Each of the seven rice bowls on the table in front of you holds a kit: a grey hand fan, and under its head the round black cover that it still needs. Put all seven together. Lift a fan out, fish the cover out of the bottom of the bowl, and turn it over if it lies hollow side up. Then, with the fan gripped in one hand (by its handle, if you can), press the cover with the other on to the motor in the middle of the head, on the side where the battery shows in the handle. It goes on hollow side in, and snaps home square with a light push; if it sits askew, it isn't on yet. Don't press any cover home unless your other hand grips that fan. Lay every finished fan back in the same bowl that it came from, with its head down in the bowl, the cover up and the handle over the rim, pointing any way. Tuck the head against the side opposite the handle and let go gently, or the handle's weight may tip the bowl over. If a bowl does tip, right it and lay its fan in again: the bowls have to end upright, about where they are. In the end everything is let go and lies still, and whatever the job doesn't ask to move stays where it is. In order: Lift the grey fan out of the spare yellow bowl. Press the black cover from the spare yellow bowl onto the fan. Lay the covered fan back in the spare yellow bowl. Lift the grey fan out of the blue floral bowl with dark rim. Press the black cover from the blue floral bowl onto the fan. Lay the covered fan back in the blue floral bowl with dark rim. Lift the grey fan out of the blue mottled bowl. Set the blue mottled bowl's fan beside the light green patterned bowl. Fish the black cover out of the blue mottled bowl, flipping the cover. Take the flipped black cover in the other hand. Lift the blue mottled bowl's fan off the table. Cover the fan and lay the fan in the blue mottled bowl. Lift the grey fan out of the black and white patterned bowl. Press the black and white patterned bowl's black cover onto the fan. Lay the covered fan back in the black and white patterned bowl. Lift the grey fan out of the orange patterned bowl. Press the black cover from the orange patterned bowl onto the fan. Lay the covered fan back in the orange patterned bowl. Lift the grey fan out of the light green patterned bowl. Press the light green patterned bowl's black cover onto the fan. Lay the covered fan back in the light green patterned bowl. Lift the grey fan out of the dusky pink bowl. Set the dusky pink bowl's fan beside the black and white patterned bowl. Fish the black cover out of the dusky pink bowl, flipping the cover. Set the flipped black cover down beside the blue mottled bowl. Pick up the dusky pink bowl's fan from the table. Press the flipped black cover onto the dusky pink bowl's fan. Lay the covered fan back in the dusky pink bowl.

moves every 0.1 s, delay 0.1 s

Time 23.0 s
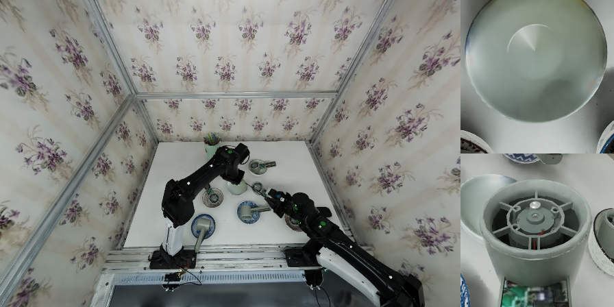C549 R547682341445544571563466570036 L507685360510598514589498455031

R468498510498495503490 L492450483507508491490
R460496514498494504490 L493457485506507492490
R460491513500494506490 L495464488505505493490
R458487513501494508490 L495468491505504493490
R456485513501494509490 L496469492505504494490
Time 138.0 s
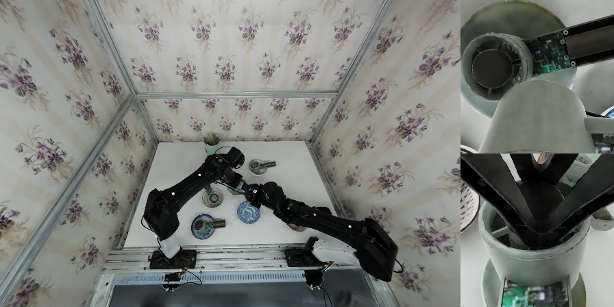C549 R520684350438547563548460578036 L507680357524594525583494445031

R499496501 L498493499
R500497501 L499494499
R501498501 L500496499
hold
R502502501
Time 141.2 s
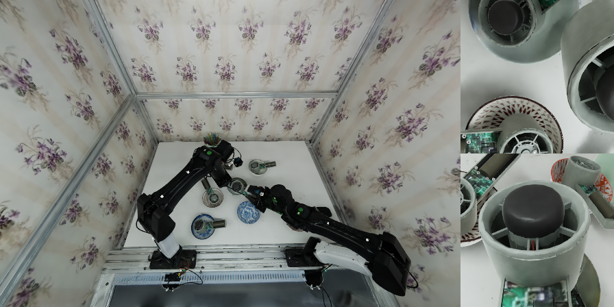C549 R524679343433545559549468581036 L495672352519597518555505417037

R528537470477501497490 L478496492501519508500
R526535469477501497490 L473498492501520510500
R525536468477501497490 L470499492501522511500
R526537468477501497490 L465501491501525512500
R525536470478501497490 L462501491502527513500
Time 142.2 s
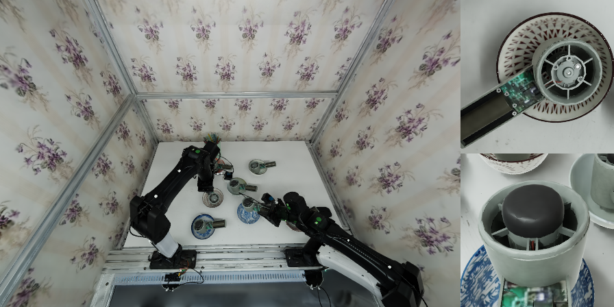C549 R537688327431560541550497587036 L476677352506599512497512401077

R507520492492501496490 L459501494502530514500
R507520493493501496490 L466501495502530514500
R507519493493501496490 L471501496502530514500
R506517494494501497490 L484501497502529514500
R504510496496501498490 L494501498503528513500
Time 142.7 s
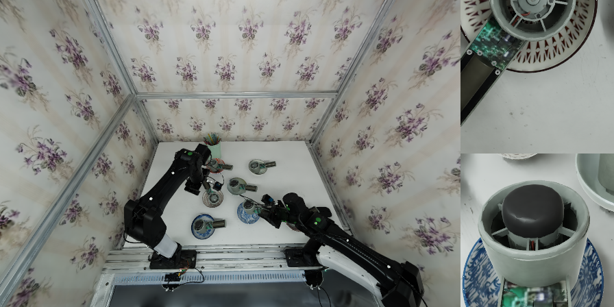C549 R538692326433563539550500587036 L465680351497599512462510408077

R502505499 L508500498503524512500
L517500497502519510500
L518499497501514509500
L509499500500508507500
L506497501500505506500
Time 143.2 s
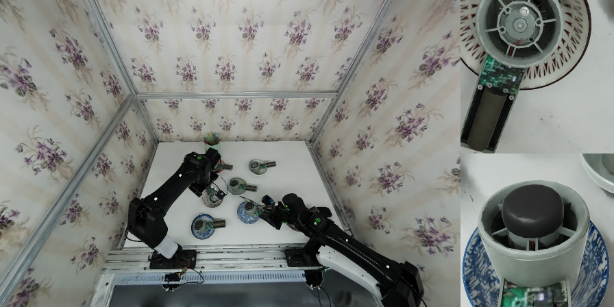C549 R539694325434565538551502586036 L472682350492598516437508423077

L504495502501503505500
L506495500501504505500
L505496499500503505500
L503496500500503505500
L500495500500501504500
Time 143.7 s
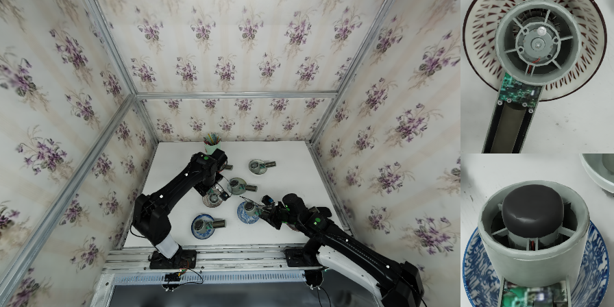C549 R539694325434565538551502586036 L476682351491598518432507427077

L500496499500501504500
L500496499500501504500
L501496499500502505500
L499495500500501504500
L497495499500500504500
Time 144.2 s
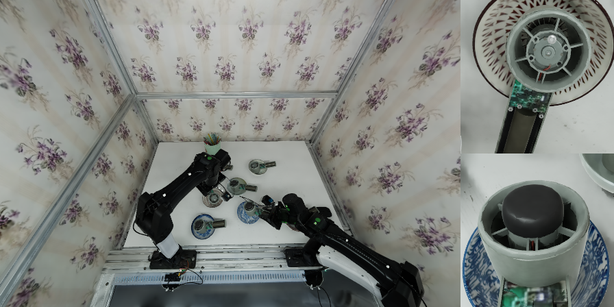C549 R539694325434565538551502586036 L478683352490598518431507428077

L494495499500499504500
L494495499499499504500
L494495499499499503500
L493495498499499503500
L493496497499499503500
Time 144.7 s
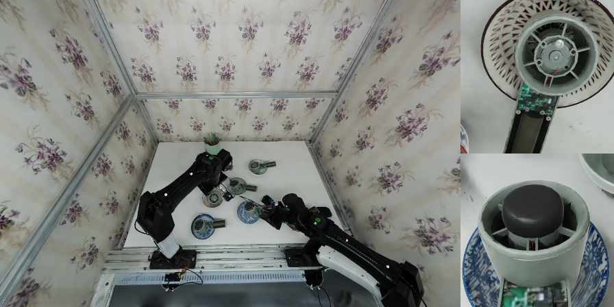C549 R539693325434565538551502586036 L480682352490598519429507429077

L494498496499499503500
L496498498
L498499499
hold
hold
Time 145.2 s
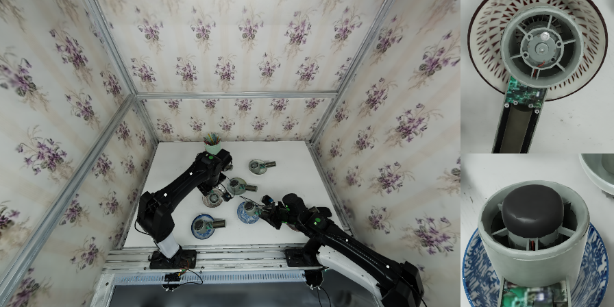C549 R539693325434564538551502586036 L478682351487598518430504429077

hold
R499506500500499501490 L502509498
R497512501499499502490 L504517496
R495518501499499503490 L506531493502500500500
R492519502500499504490 L508539491503500500500
R492514503501500505490 L510534494505501498500
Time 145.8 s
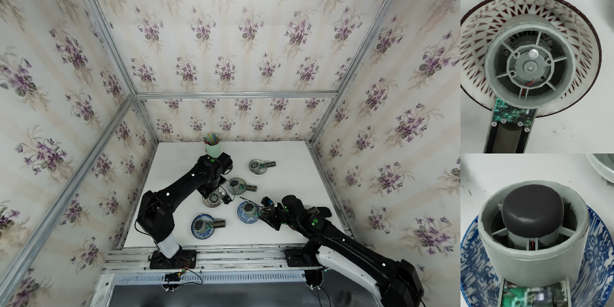C549 R539697325433564537551503586036 L478686350485598516431501428077

R491508505502500505490 L510527500507500496500
R491503506502500505490 L509521505508500495500
R491501506503500505490 L507520505507499496500
R493500504502500504490 L506514505506500496500
R494499502501500503490 L505511506505500496500
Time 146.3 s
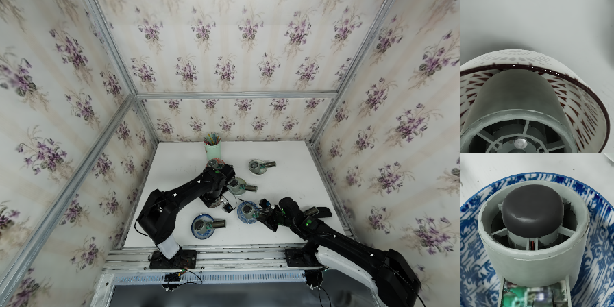C549 R537705326432564537551504586036 L480700346484597516430500429077

R495498502 L504511506504500497500
R495499501 L502511505504500498500
R496501500 L501512503503501498500
R497502499 L501512502
R497501498 L501512502
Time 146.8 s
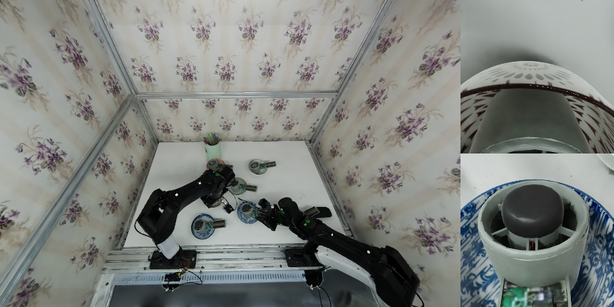C549 R536705327431562538551504586036 L480704348486597520430504429077

R497500498 L501511503
R497499498 L500511502
R497500498 L499510502
R498500498 L499508501
R498500498 L498507501
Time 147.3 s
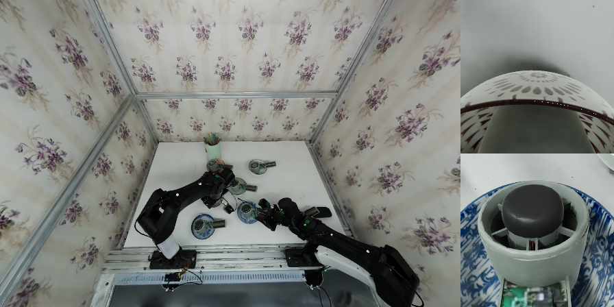C549 R536706327431562537551504586036 L481706348487597522430507429077

L498507500
L498507500
L498506499
L499504500
hold
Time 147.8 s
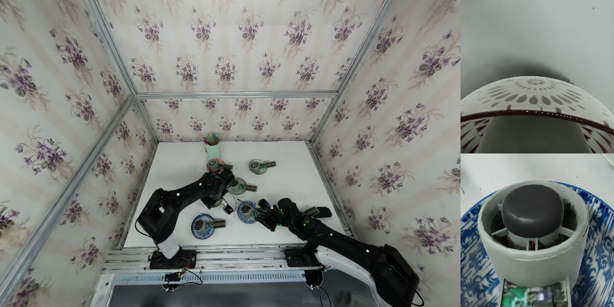C549 R535706326430562537550505586036 L480708348487597521430506429077

hold
hold
hold
hold
R501500501501500500515 L499500499499500501460
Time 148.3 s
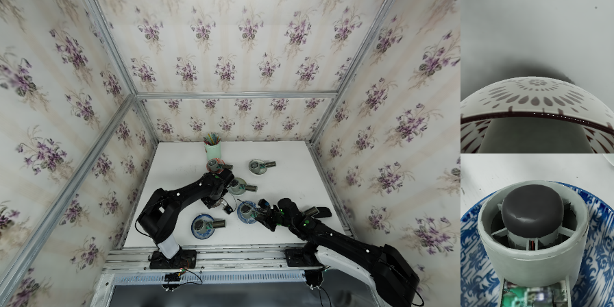C549 R535706326430562537550505586036 L481708349487597522429507429077

R501500501501500500515 L499500499499499501460
R501500501500500500514 L499500499500499500460
R502503499 L500500499499500500460
R503504498 L500500499499500500460
R503504498
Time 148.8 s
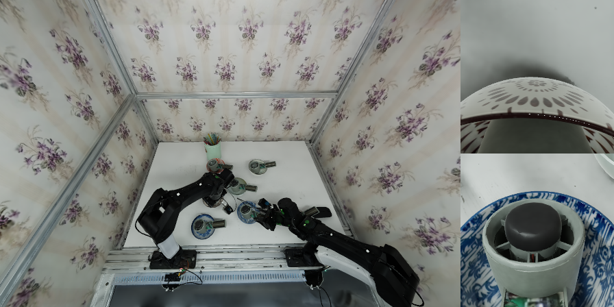C549 R535705327429560538550505586049 L481708349487597522429507429059

R503504498
R502504498
R502503498 L498490502
R501502499 L496481505
L496467506
L498455508502499499490
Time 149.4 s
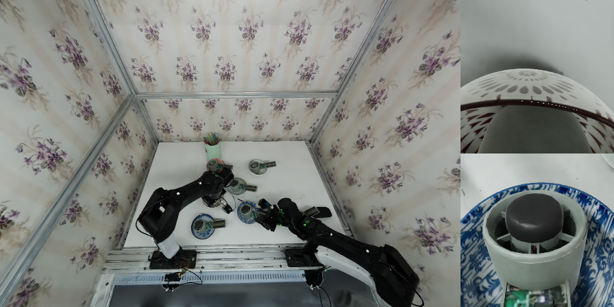C549 R535706327430561537550505586049 L479706349485597520430504428059

L500450506
L500454504503493496490
L499460502503485494490
L499470501504479492490
L501477501504475490490
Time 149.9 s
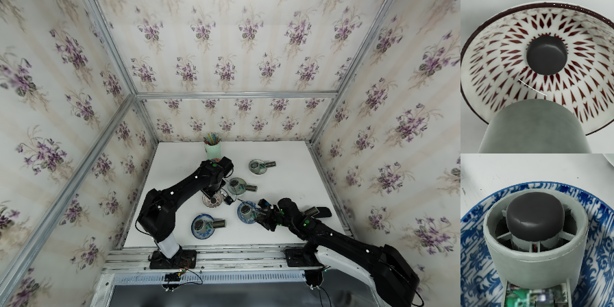C549 R535706326430562536550505586049 L479693352486597520436507423059

L503483501504473490490
L505485503505472489490
L507485505505471488490
L507487506504471488490
L507488507503471488490
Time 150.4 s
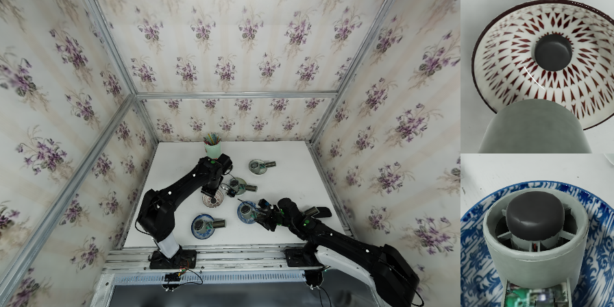C549 R535706326430562536550505586049 L479690352488598518464512408059

L508489507503471489490
L508490506502471489490
L509490506502471489490
L508489506502470489490
L508489506502470489490
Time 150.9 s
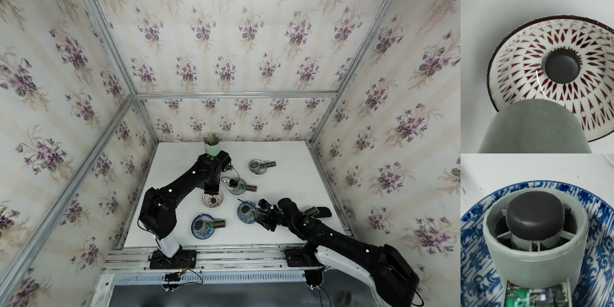C549 R535706326430562536550505586049 L480689354492599514498514401059

L508489506502470489490
L508490506502471489490
L508490507501471489490
L508489507501471489490
L509489508501471489490
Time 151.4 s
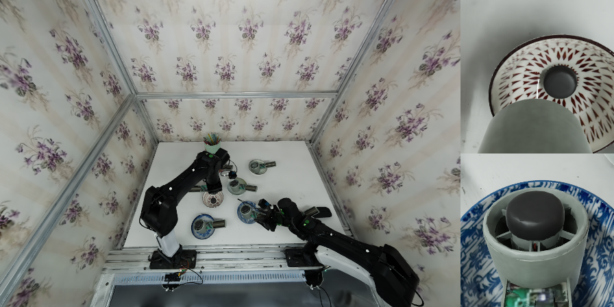C549 R535706326430562536550505586049 L481688355496599511534512407059

L509489507502471489490
L509489506502471488490
L509489507501471488490
L509488508502471488490
L510488509502471488490
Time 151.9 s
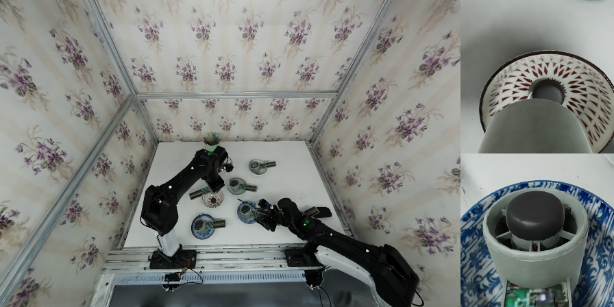C549 R535706326430562536550505586049 L481688355501600508564506423059

L511488509502471488490
L511487510502471488490
L511487510502471488490
L511487511503471488490
L511487512503471488490
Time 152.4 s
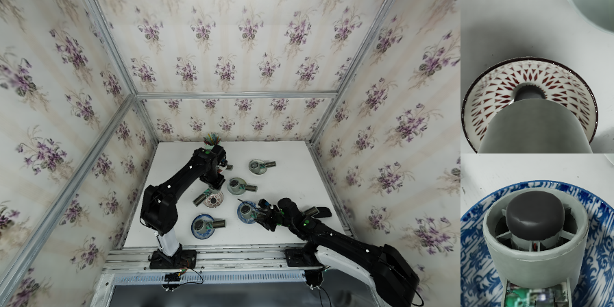C549 R535706326430562536550505586049 L482687356506600506586498450059

L511487512503471488490
L511486512503470487490
L511486512504470487490
L511485512504471487490
L510485511504471487490
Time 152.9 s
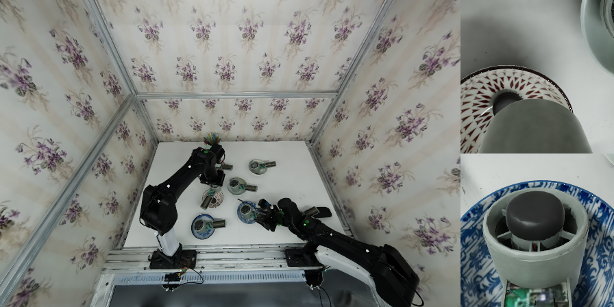C549 R535706326430562536550505586049 L484687357511599507597490479059

L509485509503471487490
L509485509503471488490
R503492498 L509483508504471487490
R505484497 L509482509505471487490
R508470495501500500500 L508481508505472487490
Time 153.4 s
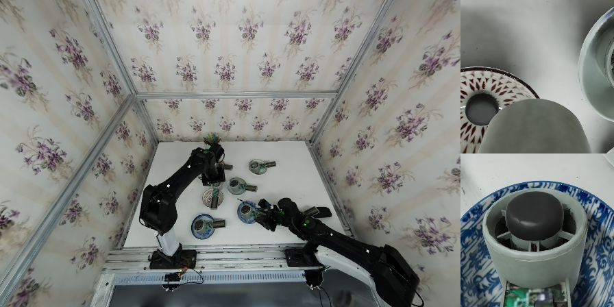C549 R536705327430561537550505586049 L485687359516598510597482517059

R509462494502500499500 L508480509505474488490
R510470491 L508480509506478489490
R499479497503500496500 L507481508506479489490
R488487504507501496500 L507481508506479489490
R483489509509501496500 L507480507506481490490
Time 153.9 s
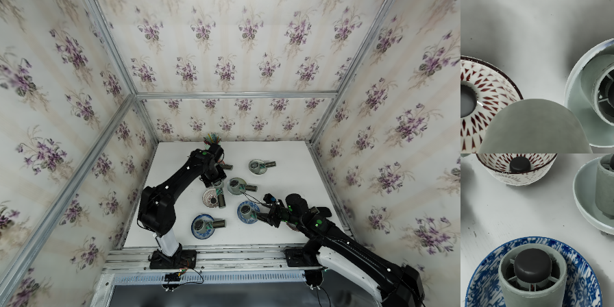C549 R535688327427555542550500587049 L486687360519597514587477545059

R477483516514502498500 L508480508506480489490
R473473524519504501500 L508480508506480489490
R474471523519504502500 L508480508506481490490
R472468525521504503500 L508480508507481490490
R471466527522504503500 L508480508507479489490
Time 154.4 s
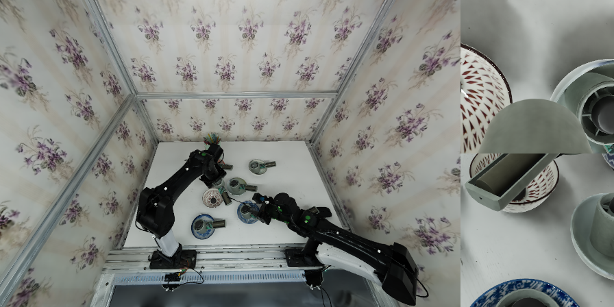C549 R526685331430552548549486586049 L487686362521596517572473564059

R474466523521503504500 L508480507507482490490
R473466523521503504500 L509479508507481490490
R475468521520503504500 L509479509507481490490
R478472518517503503504 L508480508507483491490
R481476517514503503500 L507480507507486492490
